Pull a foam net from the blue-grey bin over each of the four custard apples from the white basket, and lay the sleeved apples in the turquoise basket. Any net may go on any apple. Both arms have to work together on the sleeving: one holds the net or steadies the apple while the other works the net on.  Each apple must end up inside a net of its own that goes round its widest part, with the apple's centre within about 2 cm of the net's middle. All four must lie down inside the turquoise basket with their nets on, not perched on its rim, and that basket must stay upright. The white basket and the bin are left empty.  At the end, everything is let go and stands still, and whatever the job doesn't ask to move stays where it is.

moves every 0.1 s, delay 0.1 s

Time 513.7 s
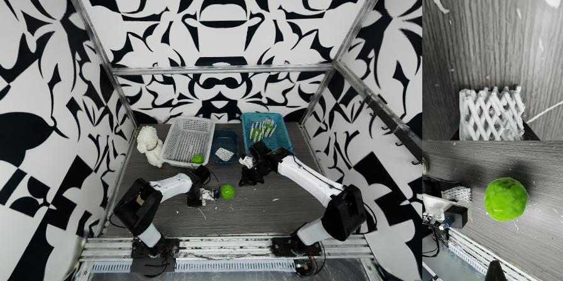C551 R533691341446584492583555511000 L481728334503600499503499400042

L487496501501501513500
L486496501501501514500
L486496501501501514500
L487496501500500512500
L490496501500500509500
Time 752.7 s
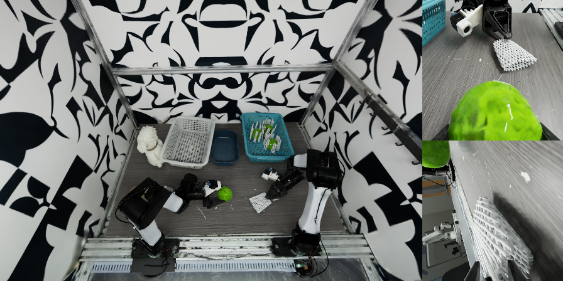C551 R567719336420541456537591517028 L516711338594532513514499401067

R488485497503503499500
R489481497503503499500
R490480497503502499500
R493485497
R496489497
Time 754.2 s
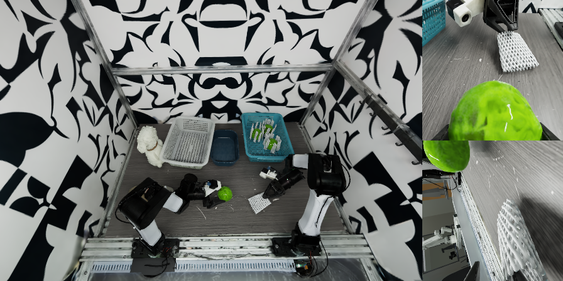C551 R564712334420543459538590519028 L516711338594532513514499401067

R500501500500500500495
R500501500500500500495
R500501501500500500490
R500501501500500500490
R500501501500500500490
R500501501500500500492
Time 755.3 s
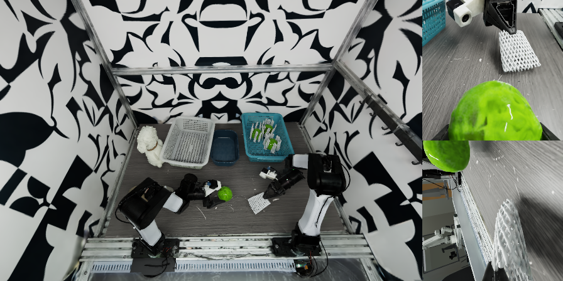C551 R564712334420543459538590519004 L516711338594532513514499401067

hold
R500501501500500500505
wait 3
R502487502502503493490
R503474503503505487496
R502461505506508481497 L511502500
R501456505506509477497 L521504499500500499490
R497457506503510476497 L529506500501499498490
R494461507500511475497 L535504501501499497490
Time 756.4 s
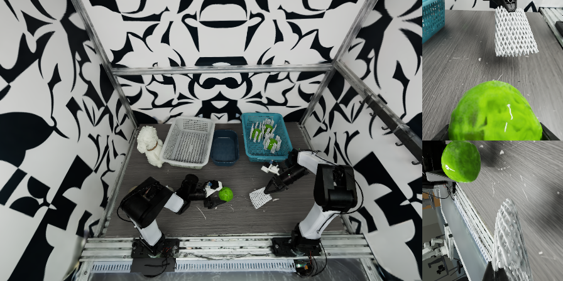C551 R562698337426561470556580524004 L519714337594533511513498401067

R491466507500512474497 L536500505503498495490
R490470507500513474497 L535497507503498495490
R495481506500512480497 L526495507503497495490
R494492506501512481497 L524496505503497496490
R492501506502512482497 L524498504502498496490
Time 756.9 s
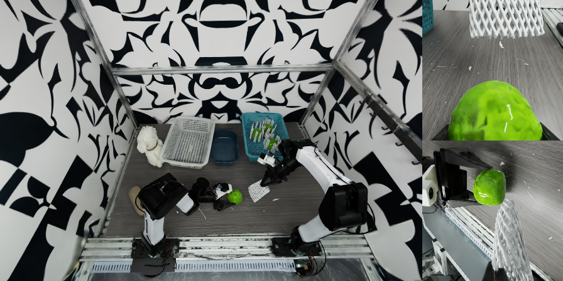C551 R556687338443578476577562516004 L530716337594531512514498401067

R491501507505509484497 L523500504502499497490
R492501511508509487497 L519501504501499497490
R494501514509509489497 L515500503501498497490
R494502514509507491497 L514500502501499497490
R494502514509506492497 L513500501502499497490
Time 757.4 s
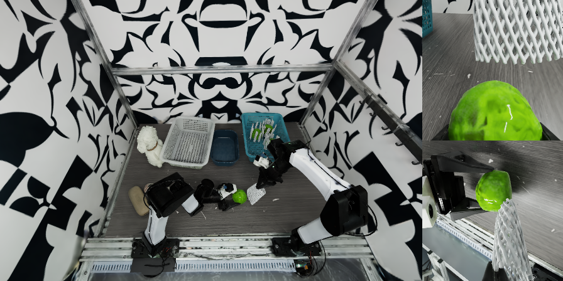C551 R550689337453586478586550512004 L535718337595530513514498401067

R496501514509505493497 L512499502502499497490
R499500513508504495497 L512501502
R501498513508503497497 L513502502
R502497513508503498497 L513503502
R502497512508502499497 L511501502
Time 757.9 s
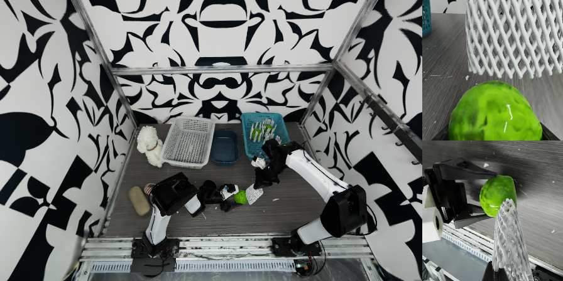C551 R549690337456588480588546510004 L537719337595529514515499401067

R502496512508501499497 L509499501
R501496509507501500497 L507498501
R501497507505500500497 L507498501
R501498504503500500497 L507499500
R500499502 L506499500
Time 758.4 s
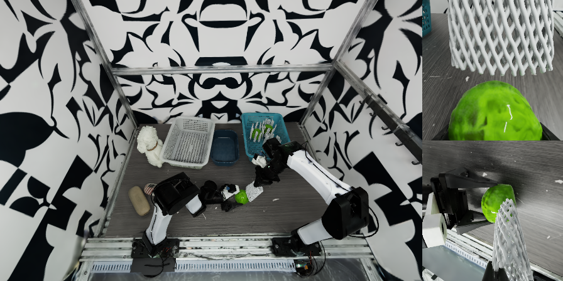C551 R550689340457589486589544512004 L538719337595528514515499401067

L505499500
L503499501
L502499501
hold
hold
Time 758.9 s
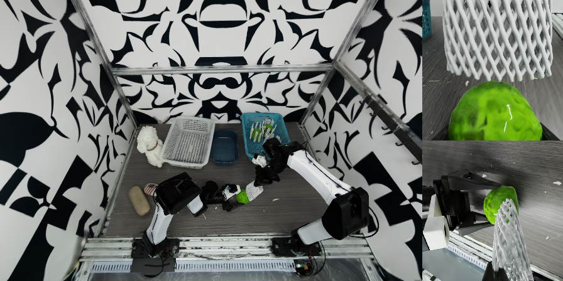C551 R550689340457589487589544512004 L540719338595527514515500401067

hold
hold
R504503501504496506497
R508505501509492512497
R512508498510487517497
R512510497510483519497
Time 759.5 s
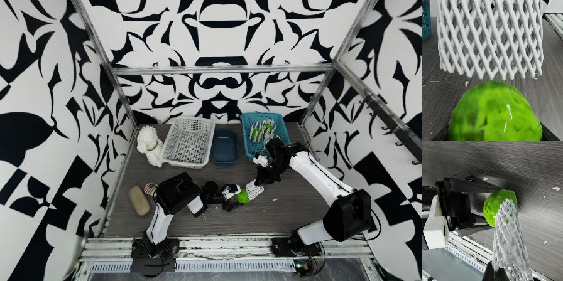C551 R553690340452587490585549517004 L540719338595527514515500401067

R508511497510480520497
R506512496511478521497
R505513494511478522497
R505514494511479522497
R504515493511479523497
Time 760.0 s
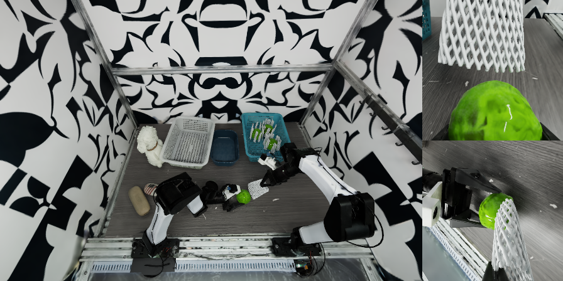C551 R558693341436576491568562540004 L540719338595527514515500401067

R503514493512481523497
R500510492509485518497
R496505492499495512497
R493502493490504508497
R493502494482511505497
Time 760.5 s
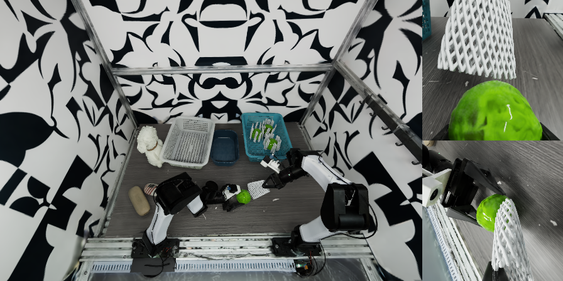C551 R560696342427567489552566555004 L540719338595527514515500401067

R493503494477515503497
R493504495474518502497
R494504496474519502497
R494505497473519502497
R493505497473519502497
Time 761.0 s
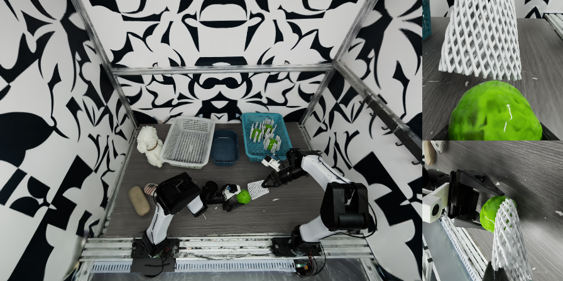C551 R560696343425566490561574528004 L540719338595527514515500401067

R493506497473519502497
R493505498474519501497
R493505497473519501497
R493506497473519501497
R494506497473519501497
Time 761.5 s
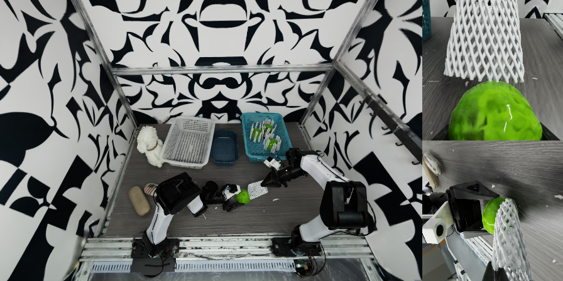C551 R559697344425565490566575490004 L540719338595527514515500401067

R494507497474518501497
R494507497474518502497
R494507497473518502497
R494506496479513502497
R495506495485508502497
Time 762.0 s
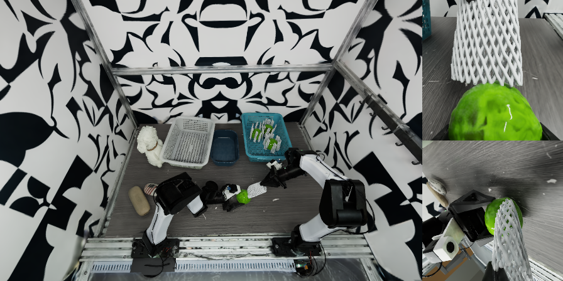C551 R559698345424564491562568461004 L540719338595527514515500401067

R495505494490504503497
R495504494493502503497
R495504494494501503497
R495504493494501503497
R495504493495500503497
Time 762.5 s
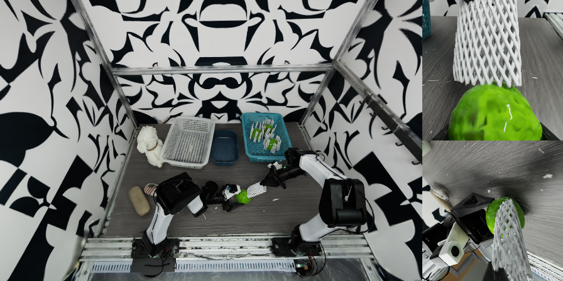C551 R559699345424564491561566456004 L539719337595528514515499401067

R496503493496500503497
R496501494497500503497 L500497500
R496501494497500503497 L500497500
R496501494497500503497 L500497500
R496501494497500503497 L500498500
R496501495497500503497 L500498500
R496501495497500502497 L500497501
R496501495497500502497 L501498501
R496501495497500502497 L501498501
R496501495497500502497 L501498501
R496501495497499502497 L501498501
R501497495497499502497 L501498501
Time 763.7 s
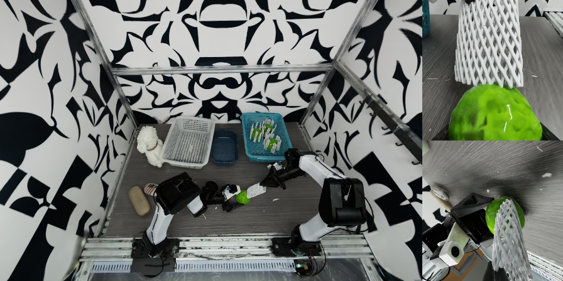C551 R559699345423563490560566455004 L539720337595528514515499401067

R505494496497499502497 L501498501
R506495495497499502497 L501498501
R507497494 L501498501
R505499495501498500497 L500498501
R503500496503497500497
R502501497509492501497
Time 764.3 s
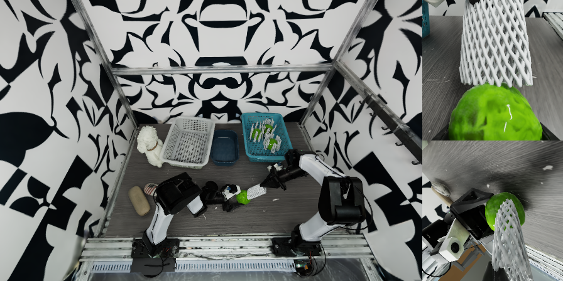C551 R559699344422561488559567456004 L539719337595527514515499401067

R501501496514488501497
R502501496519485502497
R502501496521483502497
R502500496523482502497
R501500497524481502497
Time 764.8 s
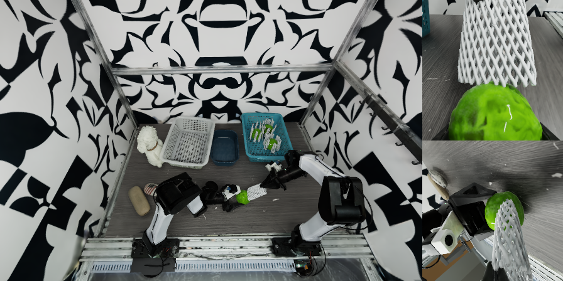C551 R559699343422561487562575475004 L539720337595528514515499401067

R501501497525481502497
R501501497526480502497
R500501498527480502497
R500502498528479502497
R500502498528479502497
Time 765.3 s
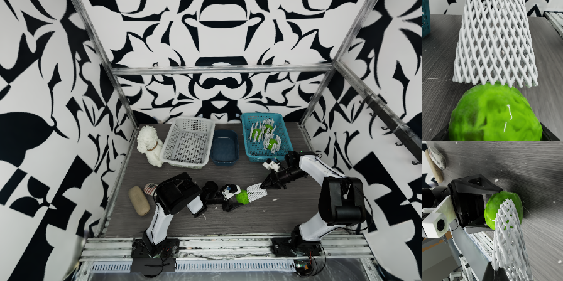C551 R559699342421560486560580509004 L539720337595528514515499401067

R500502497528479501497
R500503497527479501497
R500503497527479501497
R501504496527479501497
R501505496527479500497
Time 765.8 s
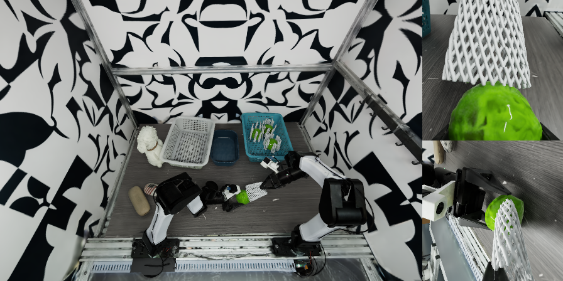C551 R558698341421560486552576539004 L539720338595528514515499401067

R501505497521483499497
R501506498514488498497
R502506498509492497497
R502506498507494497497
R502506498506495497497
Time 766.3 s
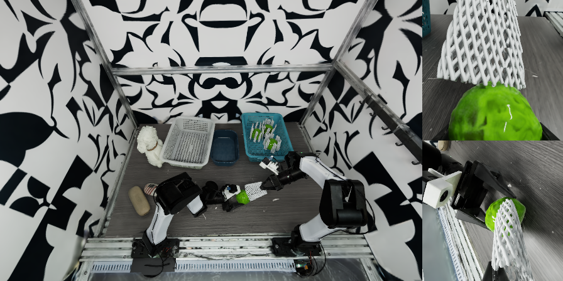C551 R558698340421560487545571554004 L539720338595528514515499401067

R502506498505495497497
R502506499504496497497
R502506499504497496497
R502506499503497496497
R502506499503498496497
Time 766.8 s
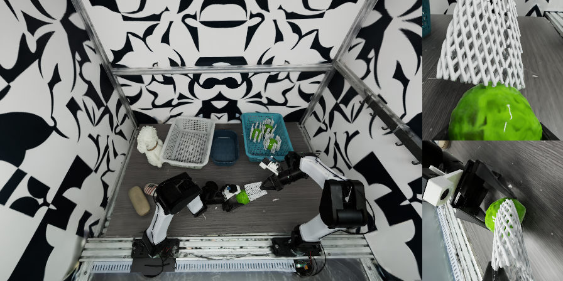C551 R558698340421560487544570557004 L539720338595528514515499401067

R502506499503498496497
R502506499503498496497
R502506499502498496497
R502506499502498496497
R502506499502498496497
R503497499500498495497
R503489499498498494497
R503488499497498494497
R506488499495500495497 L500495500
R509490499494503496497 L500494499
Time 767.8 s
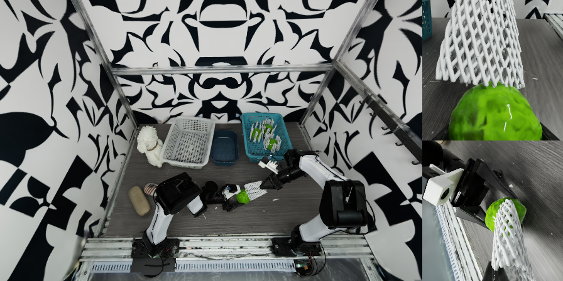C551 R558696341423562485544568558004 L540718338595526515515500401067

R508493499493504496497 L499494499
R508496499492505496497 L499493499498500502490
R507498498492505497497 L499495499
R506500498493505497497 L499497500
R505502498493504496497
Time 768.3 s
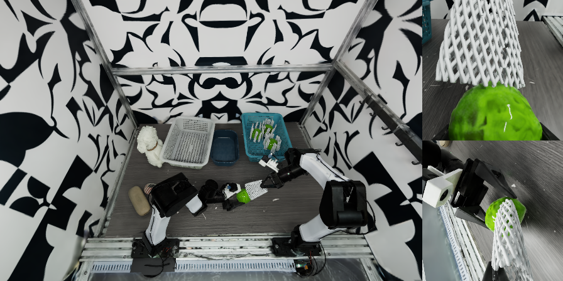C551 R558694341423562484546570554004 L539716337595528514515499401067

R505502499488508496497
R505502501484512495497
R505502501480515495497
R505501502479517495497 L500498501
R505501503478518495497 L500498502
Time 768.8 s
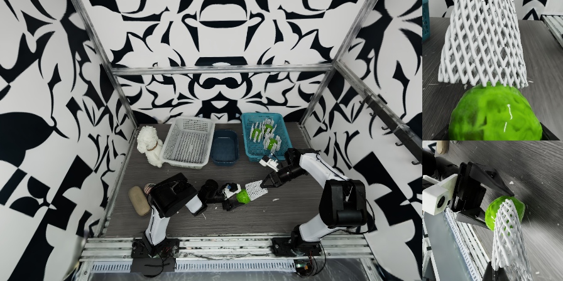C551 R558694341423562484554576536004 L539716337595528513514498401067

R504500503477519495497 L500497502
R504501503477519495497 L500498502
R504500503477519495497 L501497502
R503500503477518496497 L501497502
R503500503477519496497 L501497502
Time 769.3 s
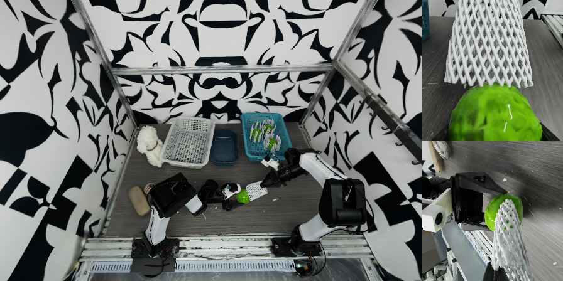C551 R558695342423562485561579510004 L539716337595529513514498401067

R503500503476519496497 L501497502
R503500503476519496497 L501497501
R503501502476519497497 L501497501
R503501502476519497497 L501497501
R503500501482514498497 L501497501
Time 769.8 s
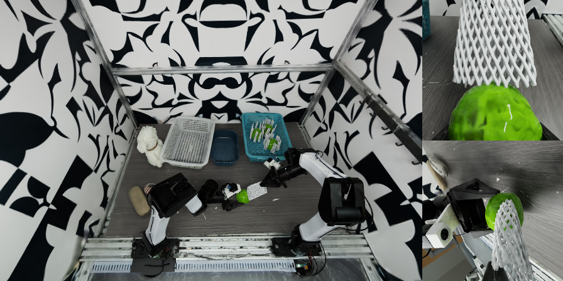C551 R558695343422561485563574476004 L539716337595529514515498401067

R502500501488509498497 L501497501
R502500500492506499497 L501497500
R502500500494504499497 L501497500
R502500500496503499497 L501497500
R502500500496502499497 L501498500
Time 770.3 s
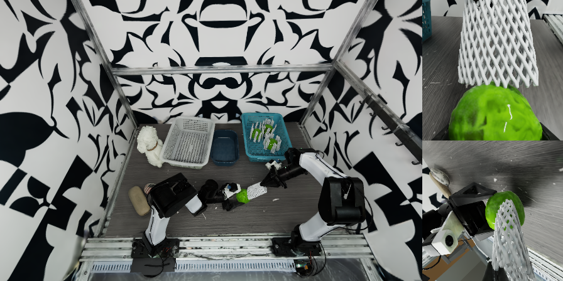C551 R558696343422561486562572467004 L539716337595529514515498401067

R502500500497502500497 L501498500
R502500500 L501498500
R502500499 L501498500
L501498500
hold
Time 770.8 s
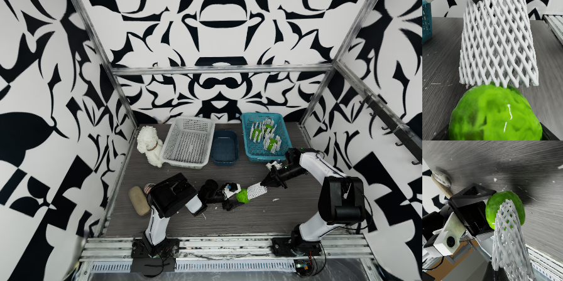C551 R559695343421560486561571465004 L539716337595528514515499401067

hold
R501501499506494500497
R500501498512489500497
R500501497517485501497
R500501497520483501497
R500501496522481501497
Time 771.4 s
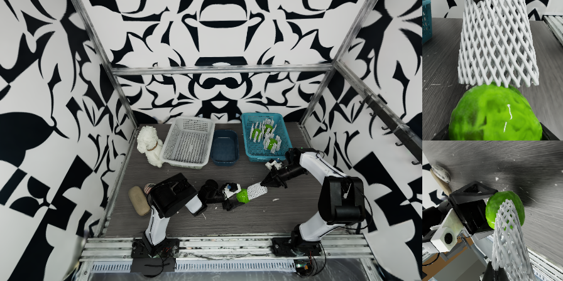C551 R559695343421560485562576479004 L539716337595528514515499401067

R500502496524480501497
R500502496525479501497
R500502496525479501497
R499502496526479501497
R499503496526479501497
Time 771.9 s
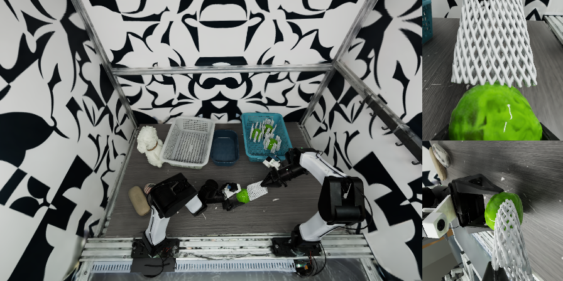C551 R559695342421560484560580507004 L539716337595528514515499401067

R499503496527479501497
R500503495527478500497
R500504495527478500497
R500505495527478500497
R501506496521483499497
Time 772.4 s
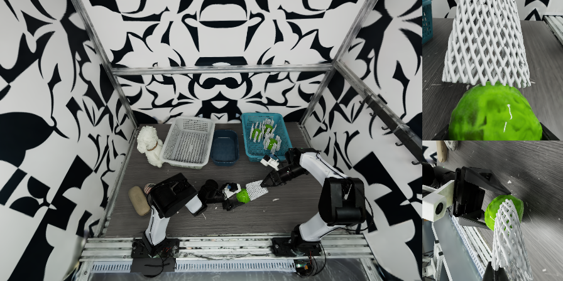C551 R558694341422561484551576541004 L539716337595528515515499401067

R501506497515488498497
R501506497510492497497
R501506497508494497497
R501506497507495497497
R501506497506495497497
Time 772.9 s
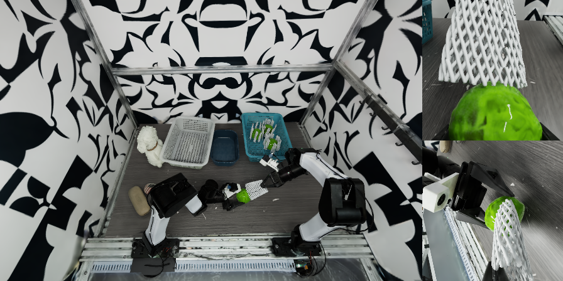C551 R558694341422561484547573549004 L539716337595528514515499401067

R501506498505496497497
R501505499503497497497
R502504499
R502503499 L501497501
R502503500 L501497501
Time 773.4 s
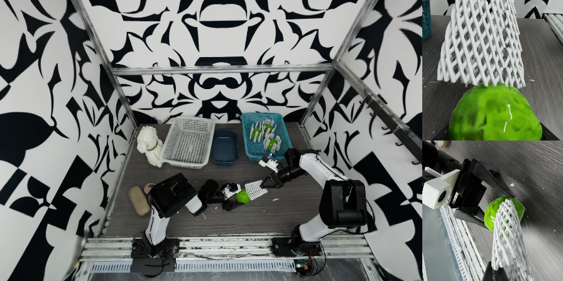C551 R558695341423562484546571554004 L539717337595529514515498401067

R502503500 L501497501
R502503500 L501497501
R502503500 L501497501
R502503500 L501497501
R502503500 L501497501
R502503500 L501497501
R502502500 L501497501
R502502499 L501497501
R504502497 L501497501
R506501495 L501497501
R506501494498501499497 L501497501
R506500495497502499497 L501497502
R504501496491507498497 L500498502
R502502497485512497497 L500498502
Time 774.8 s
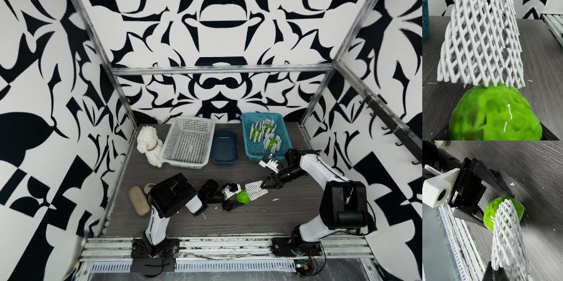C551 R558695340424563485547570553004 L539716337595529513514498401067

R501502498479516496497 L500499502
R501502499476519496497 L500498502
R500502500475520497497 L500498502
R500502501474520497497 L500498502
R499501501474520497497 L500499502
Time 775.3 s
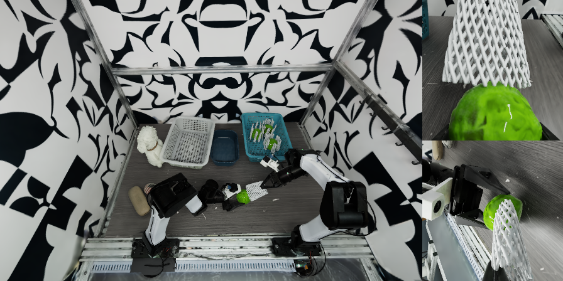C551 R558695340424563485558576529004 L539716337595529513514498401067

R499501502473520498497 L500498502
R498501503473521498497 L500498502
R498501504473521499497 L500498502
R497500504473521499497 L500498502
R497500504473521499497 L500497501
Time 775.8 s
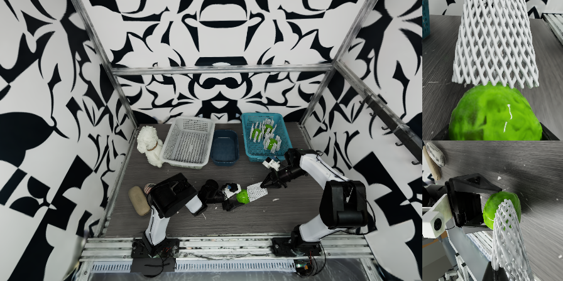C551 R558696341424563486564577496004 L539717337595530514515498401067

R497500504473521499497 L500497501
R497500505473522500497 L501497500
R498500504479517501497 L501496500
R498500504486511502497 L501496499
R498499503491507502497 L501496500
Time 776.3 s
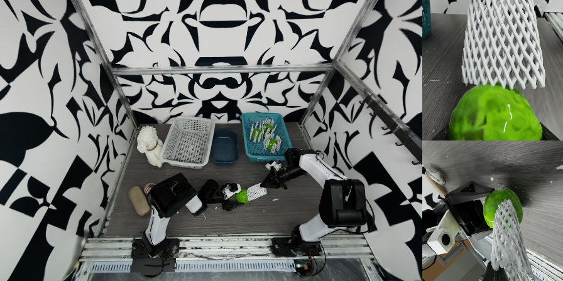C551 R558696342423563486563570467004 L539717337594530514516498401067

R498499503493505503497 L501496500
R498499503494504503497 L501495500
R498499503495504503497 L501495499
R498499503495504503497 L502495499
R498498503495503503497 L501496499
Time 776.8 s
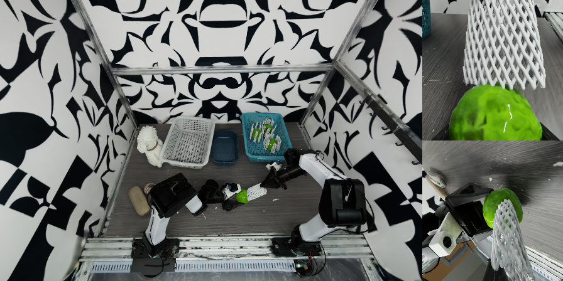C551 R558696342423563486563569465003 L539717337594530514516498401067

R498498503496503503497 L501495500
R498498503496503503497 L501496500
R498498503496503503497 L501496500
R498498503496503503497 L501496500
R498498503496503503497 L501496500
R501496504498502504497 L501495499
R505493505499500504497 L501495499
R505490504504496504497 L501495499
R506488504510492505497 L501496500
R504490502515488505497
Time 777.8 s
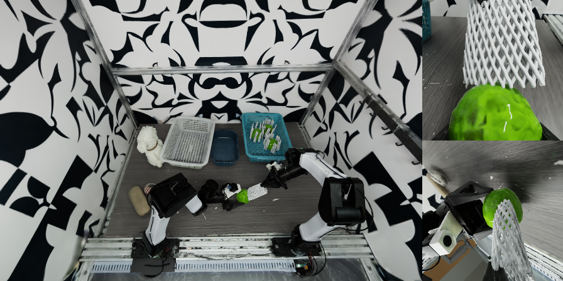C551 R559695342423562484563571469003 L539716337595528514515499401067

R503493502519485505497
R502494501520485505497 L499503501
R502494501520485504497 L499503501
R502495500517487504497 L499503501
R501495500515488503497 L499503500
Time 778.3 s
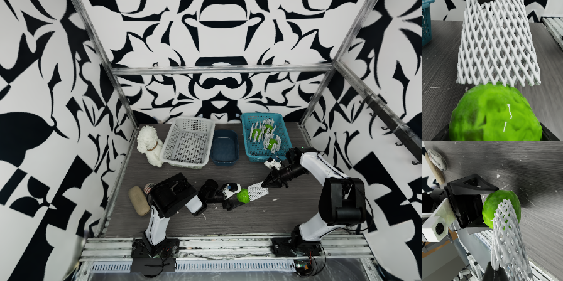C551 R559695341423562484563578499003 L540715337595527514514499401067

R499496500510492502497 L499503500
R497498500506496502497 L499503501
R496499500504498501497 L499503501
R494500500502499501497 L499503501
R494499500 L500502500
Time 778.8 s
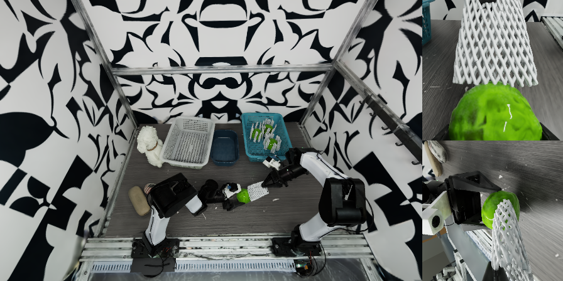C551 R559695341424563484563577508003 L539716337595528513514499401067

R493498500
R491494500
R489491499500501501497
R487488498500501500497 L500498501
R485486498 L500498501
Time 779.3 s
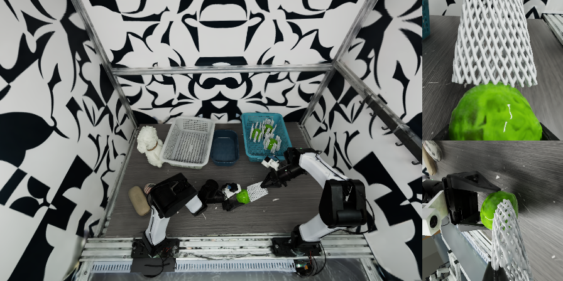C551 R558695341427567484566574511003 L539717337595529513515498401067

R484485498498502501497 L500497501
R483484498497503502497 L500497501
R481483498497503503497 L500497501
R480482498497502504497 L501497501
R481483498496502506497 L501497501
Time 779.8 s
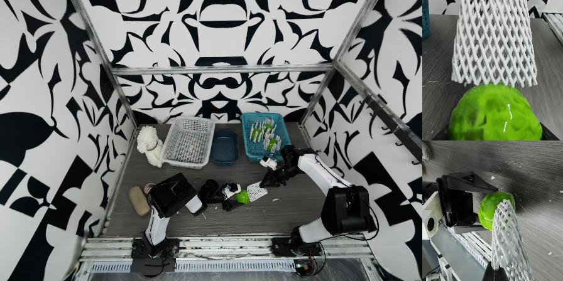C551 R557694341434574486573567512003 L539717337595530513515498401067

R483484498496502508497 L501496501
R484485497496502510497 L501496500
R484485497496502511497 L501496500
R484485497496501511497 L501496500
R484485497496501511497 L501497500
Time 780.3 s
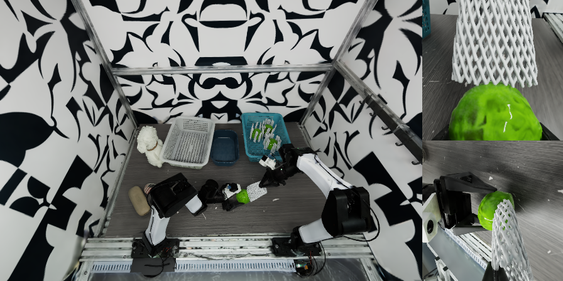C551 R556694341436576487575565512003 L539717337594530514515498401067

R484485497496501511497 L501497500
R484485497496501511497 L501497500
R484485497496501511497 L501497500
R484485497496501511497 L501497500
R484485497496501511497 L501497500
R484485497496501511497 L501496501
R484485497496501511497 L501496500
R500500500500500500497 L501496500
L501496500
L501496501
L501496500
L501497500
R501493500498501501497 L501496500
R503488500497501501497 L501496500
R505487500496501505497 L501497500
R506488499496501509497
R504491498495501513497 L499502499
R503493497494501515497 L499505499
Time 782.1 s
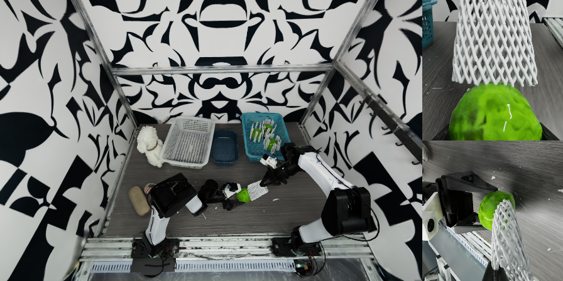C551 R558692341433572486571569512003 L540714338596526515515501401067

R500495497495500516497 L498507499498500503490
R499496497495501516497 L497508499497500503490
R497496497495501513497 L497508499497500503490
R495495497496501510497 L497508499497500503490
R495494498496501508497 L498508499498500503490
